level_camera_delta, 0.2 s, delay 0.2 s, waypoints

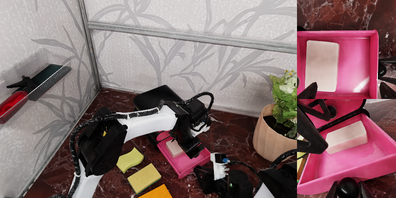R 203 726 394, -49 34 80, 85 36 38, 31. L 159 655 458, 32 93 18, 51 0 -86, 88. Camera 760, 0 66 75, 100 0 0

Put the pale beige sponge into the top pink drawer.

R500501500499501500469 L499504500502496501495
